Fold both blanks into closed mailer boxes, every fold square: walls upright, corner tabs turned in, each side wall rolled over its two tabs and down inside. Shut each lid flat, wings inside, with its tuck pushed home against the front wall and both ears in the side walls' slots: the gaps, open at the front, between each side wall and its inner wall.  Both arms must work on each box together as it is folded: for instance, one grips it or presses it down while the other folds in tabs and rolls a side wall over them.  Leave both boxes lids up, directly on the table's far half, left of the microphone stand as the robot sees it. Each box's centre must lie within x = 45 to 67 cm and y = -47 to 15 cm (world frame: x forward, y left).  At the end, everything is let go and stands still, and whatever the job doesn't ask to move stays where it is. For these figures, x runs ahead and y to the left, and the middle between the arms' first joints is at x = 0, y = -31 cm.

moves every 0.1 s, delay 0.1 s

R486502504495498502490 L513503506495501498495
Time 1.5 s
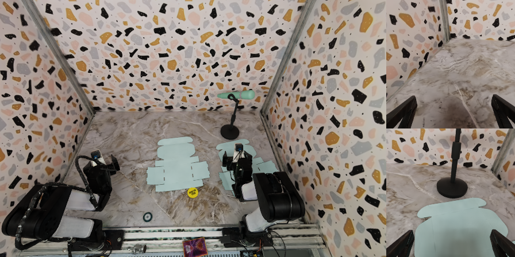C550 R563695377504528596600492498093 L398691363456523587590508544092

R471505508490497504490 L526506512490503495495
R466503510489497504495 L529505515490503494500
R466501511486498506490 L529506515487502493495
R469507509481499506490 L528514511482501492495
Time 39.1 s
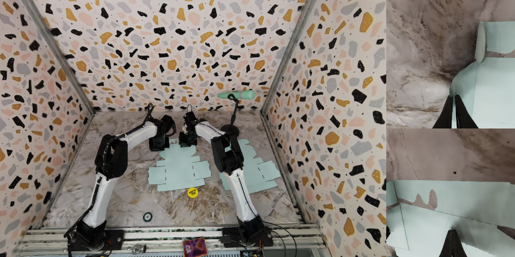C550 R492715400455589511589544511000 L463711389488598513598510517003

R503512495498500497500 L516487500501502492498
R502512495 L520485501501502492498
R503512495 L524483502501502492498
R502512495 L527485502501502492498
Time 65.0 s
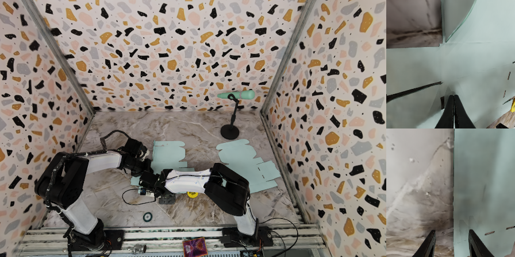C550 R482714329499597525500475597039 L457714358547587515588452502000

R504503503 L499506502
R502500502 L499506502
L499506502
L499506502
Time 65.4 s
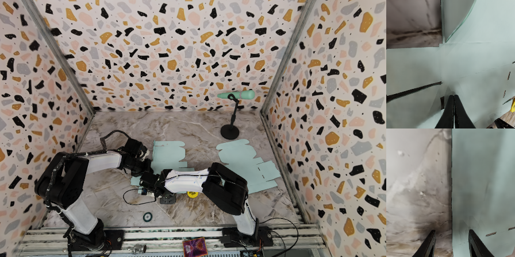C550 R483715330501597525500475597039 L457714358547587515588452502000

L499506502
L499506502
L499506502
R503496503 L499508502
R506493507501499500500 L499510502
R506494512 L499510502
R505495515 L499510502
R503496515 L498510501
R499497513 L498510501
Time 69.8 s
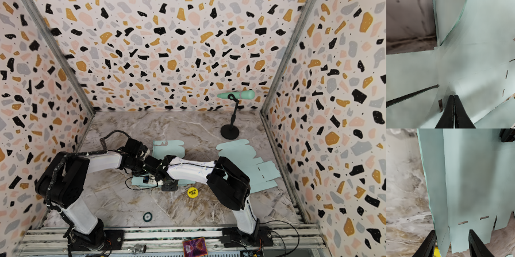C550 R485707340501597525499475597040 L458714359549586517587450501000

R507509489501497500500 L495510497499500503500
R506519494 L495510497499500503500
R505522497 L495510497500500503500
R503516498 L495510497500500503500
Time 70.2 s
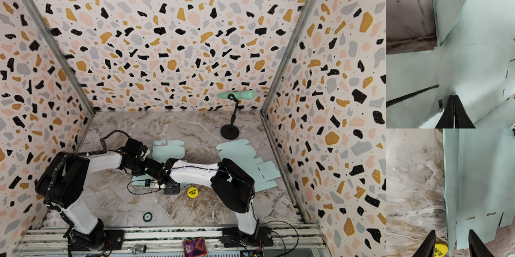C550 R487709337501597525496475597040 L458714359549586517587450501000

R502511499 L495510497500500503500
R500507505501499501494 L495510497500500503500
R501505509500499500494 L495510497499500503500
R502503513500499500493 L495510497499500503500
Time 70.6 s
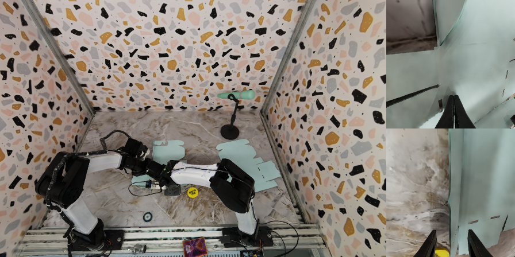C550 R487710337500597526496474597035 L458714359549586517587450501000

R500502515 L495510497500500503500
R498503512500499500495 L497505497500500503500
R497505509 L499500497500500503500
R499507504 L501495497499500503500
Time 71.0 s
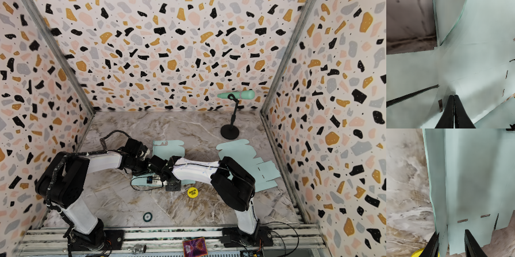C550 R487709342499597526496474596028 L458714359549586517587450501000

R500507502 L503490497500500504500
R500507501 L499476497500501503500
R500507501 L494462498
R500507501 L493458499
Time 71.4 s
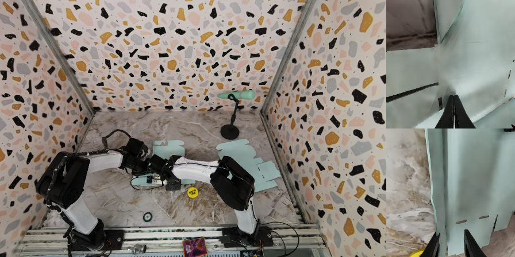C550 R487709342499597526495474597028 L458713357544589513589455504000

R500507501496500499500 L501458518504501499500
R500506500493500499500 L506465533505500500500
R500504499492500499500 L508474535504500500500
R501502497491500499500 L508482534503500501500
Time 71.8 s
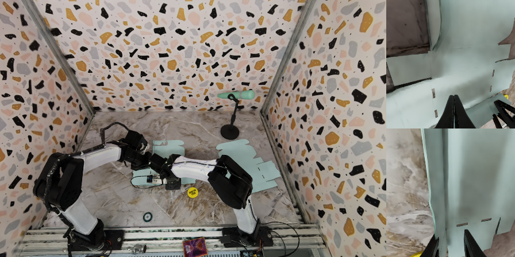C550 R487710343499598522496478598028 L459704365544588516589455503000

R502503495491499498500 L507485530502499501500
R503504494491499498500 L508483531
R504504494492499498500 L507482526503499500500
R504504494492499498494 L506483522
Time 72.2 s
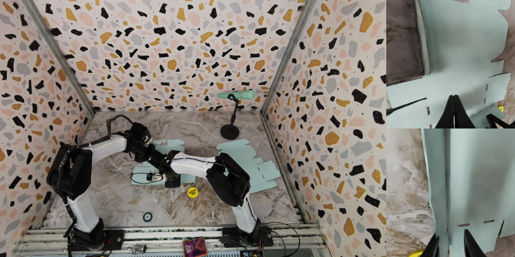C550 R487710343499599515496485599028 L461703374542589515590457504000

R503503494492500498494 L505484518502499501500
R503503495493500499500 L505484517
R503503495494500499500 L504484515503500500500
R503504495495499498500 L505484513503500499500
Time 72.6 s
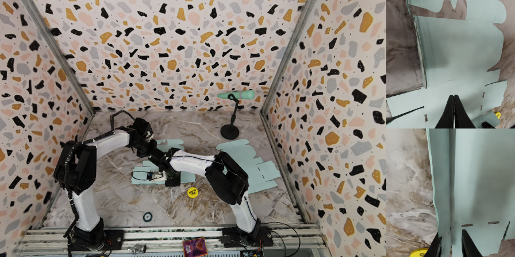C550 R487710343499599510496490599023 L462702379540590515591459506000

R503503495495499498500 L505485512503500499500
R502504495495499498500 L505485513503500499500
R503503495495500498500 L505484513503500499500
R503503495492500499500 L505484510504500499500
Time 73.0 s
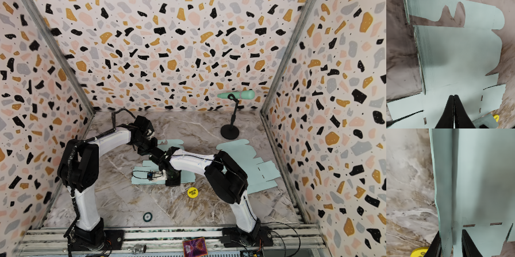C550 R487710342500600506496494600023 L462702381539591515591459506000

R503502496489500499500 L504485507504500499500
R502501497491500499500 L504486505504500499500
R501501497494500499500 L504486505504501498500
R501501494496499499477 L504486505504501498500
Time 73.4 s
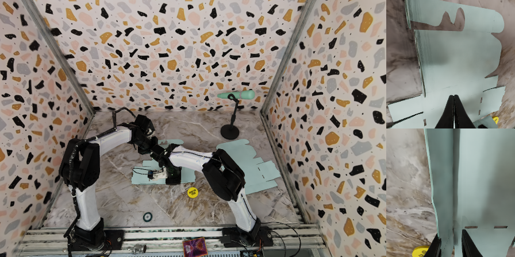C550 R488711342501600499496501600023 L462702382539591515591460507000

R501501495497499500477 L504485505504501498500
R500501497499499500494 L504486505504501498500
R503504494 L504487504503501498500
R503504495 L503490502
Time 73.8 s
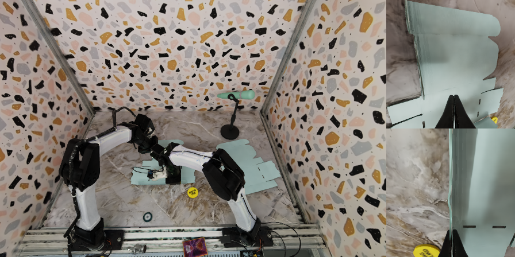C550 R487710342500600498496502600001 L463700383539591517591460506000

R503503495 L502491501
R502502496 L502493500
R501502497 L501494500
R502502498 L501494500
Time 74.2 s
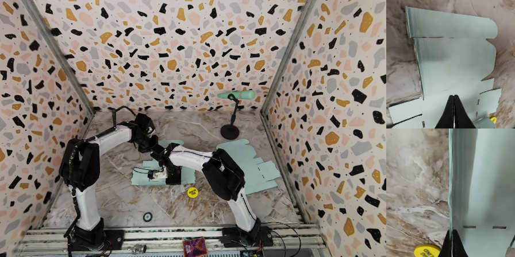C550 R488710342500600498496502600001 L463700383539590517591459506000

R502502498 L501495500
R502502498 L501497500
R502502498
R502502498
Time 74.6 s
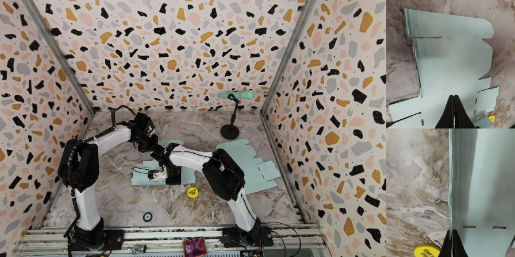C550 R488710342500600498496502600001 L463698383540590518591458505000

R502502498
R502502499
R502502499
R502502499
R502502498
R502502498
R502502498
R502502499
R502502499497500499499 L500509513
R502501499495500499499 L501518525500499501500
R500501499493500499499 L501526533
R499500499491500499499 L499540526498499502500
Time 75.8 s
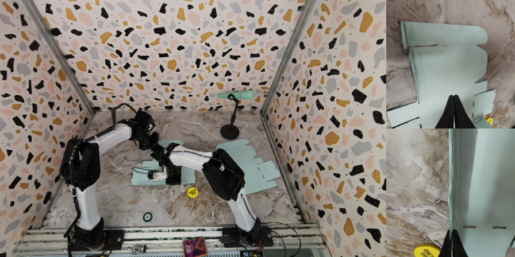C550 R488710342501600497495503600001 L465698389541589520590457503000

R498500500489500499499 L495546518497499503500
R498500500491500500499 L494541509498499502500
R499500499494500500499 L495536504
R499500499497500500521 L495531502
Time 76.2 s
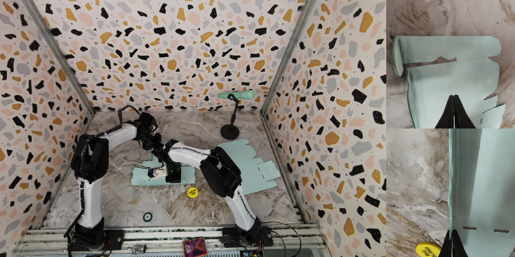C550 R487710342501599489496511599001 L465707393541589519591458503000

R499500499497500500521 L494532499
R498485500501500500515 L493532499498499502500
R495467503507500501500 L492535498497499502500
R493459505509500502500 L491535496496498502500
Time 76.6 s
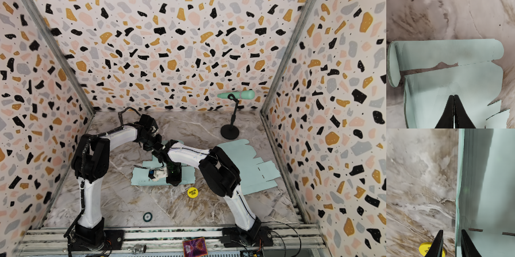C550 R489711340504599485496515599022 L465710393541589521590457502000

R496458507515500503500 L492531496496498502500
R500459506519500504500 L492526497496498502500
R507464504522501504510 L493523498496498502500
R511470504524502504510 L493522497496498502500
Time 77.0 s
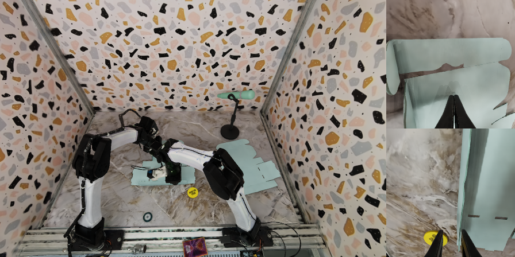C550 R490703338504600494494506600026 L465712393541589521590458502000

R513485506523502504509 L493522496496498502500
R512496509522502505505 L493522496496498502500
R505497512518502506500 L493520496496499502500
R499499516515502507500 L494514496497499502500
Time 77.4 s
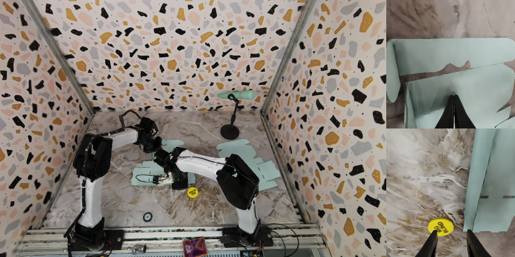C550 R499705335507600506493494600036 L465714393542589520590457503000

R492498518513502508500 L495514496497499503500
R493498516511502508500 L495514496497499503500
R493497515510502507500 L495513496497499503500
R492494516509502507500 L495513496497499503500
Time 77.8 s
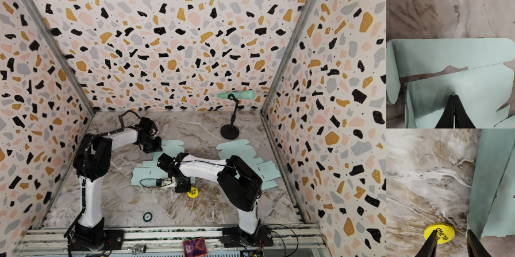C550 R500710335506599509493491599036 L465714393542588520590456503000

R490493516509501507500 L495513496497499503500
R490493517509502506500 L496513496497499503500
R492495516508502506500 L496513496497499503500
R493496516508502505500 L495513496497499503500
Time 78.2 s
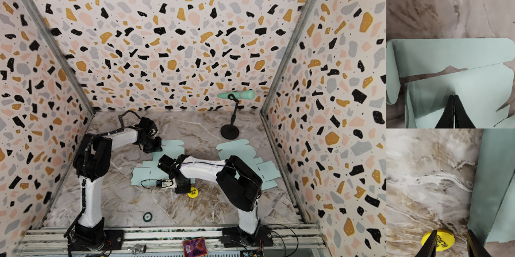C550 R499712336503599511493489599036 L465714393542588520590456503000

R494496516507502504500 L495513496497499503500
R493494516507502504500 L495513496497499503500
R493493515507502504500 L495513496497499504500
R494493514507502503500 L495513496497499504500
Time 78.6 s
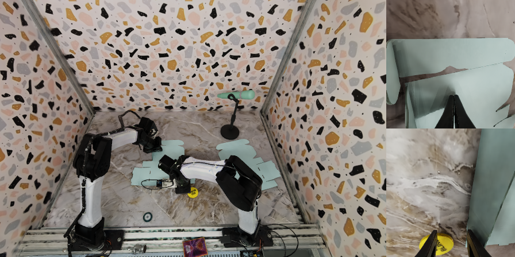C550 R499712336502599512494489599036 L465714393543588520590456503000

R495493513506501503500 L496513496497499504500
R495493513506502503500 L495513496497499504500
R496493512505501503500 L495513496497499504500
R496494509504501502500 L495513496497499504500
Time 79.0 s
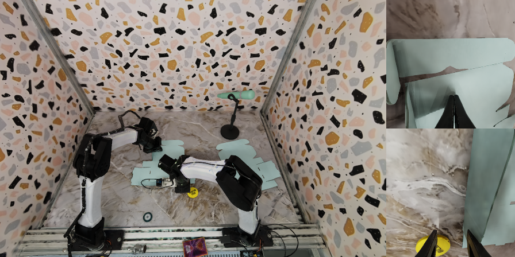C550 R498712338501599514495486599036 L465714393543588520590456503000

R497494506503501502500 L495513496497499504500
R497495503 L495513496497499504500
R497495502 L495513496497499504500
R497495502 L495513496497499504500
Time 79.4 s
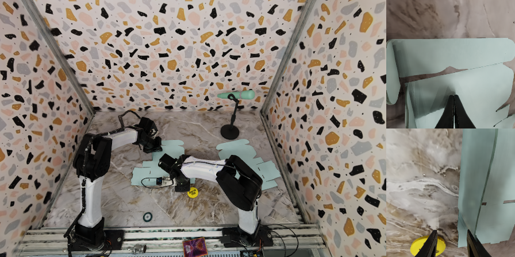C550 R498712339501599516495484599036 L465714393543588520590456503000

R497495501 L495513496497499504500
R497495501 L495513496497499504500
R497496501 L495513496497499504500
R498497501 L495513496497499504500
L495513496497499504500
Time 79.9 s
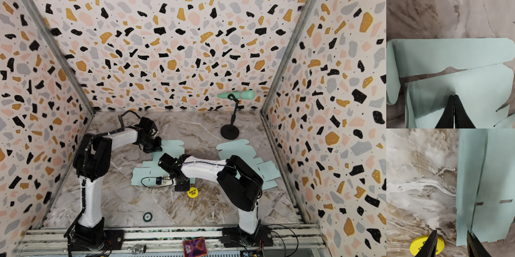C550 R497711340500599517495483598036 L465714393543588520590456503000

L495513496497499504500
L495513496497499504500
L495513496497499504500
R500502509 L495513496497499504500
R500504518 L495513496497499504500
R501506523499499500500 L495513496497499504500
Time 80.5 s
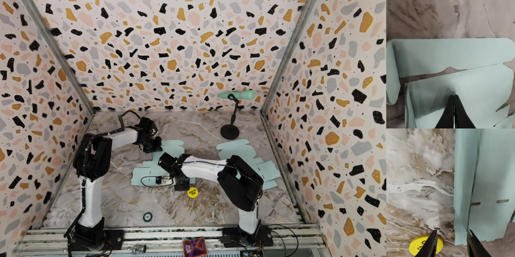C550 R497710342499598518497482598036 L465714393543588520590456503000

R502512522497498498500 L495513496497499504500
R501516513496497497500 L495513496497499504500
R500516506496497496500 L495513496497499504500
R498514503496497497500 L495513496497499504500
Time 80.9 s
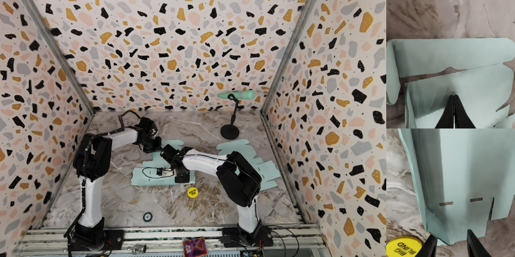C550 R497709350498598520498480598036 L465714393543588520590456503000

R497512504496497497500 L495513496497499504500
R497513506496497497500 L495513496497499504500
R495513508497498498500 L496513496497499504500
R492513510498498499500 L495513496497499504500
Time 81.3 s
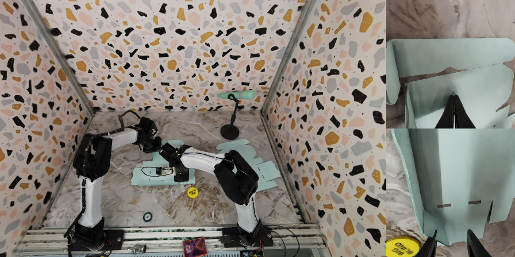C550 R496709350500599517496483599036 L465714393543588520590456503000

R489513511 L495513496497499504500
R490513511 L495513496497499504500
R490513510 L496513495497499504500
R491513510 L496514495497499504500
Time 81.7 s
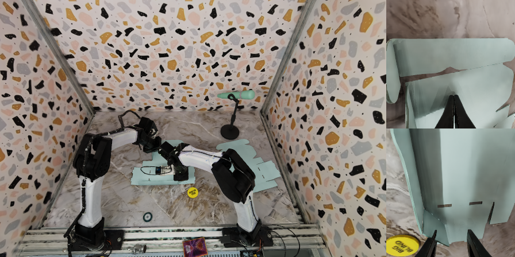C550 R496709350502599515496485599036 L465714393543588520590456503000

R491513510 L496513495497499504500
R498499513 L496513495497499504500
R506486516501500502500 L496513495497499504500
R506487517501508504489 L496513495497500504500
R505491514501515506489 L496513494497500504500
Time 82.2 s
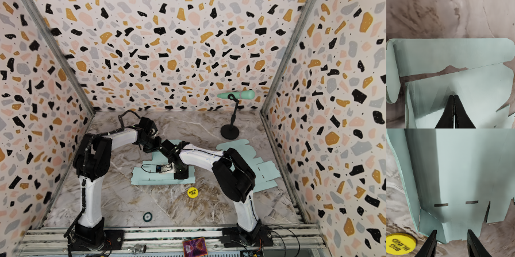C550 R496707355499599516498484599031 L465714394543588521590456503000

R506494505499520506484 L496513494497500504500
R506492501498522506489 L496513494497499504500
R508489503497524507487 L496513494497499504500
R508486504498526508492 L496513494497499504500
